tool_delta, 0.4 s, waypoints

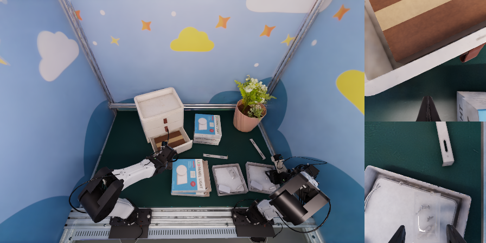R 521 837 339, -11 79 60, 99 2 17, 48. L -94 835 406, 1 83 56, 100 1 -4, 0. Camera 897, 1 76 65, 100 -1 0

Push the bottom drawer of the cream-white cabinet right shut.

R500500500500500500499 L511513507501499497500
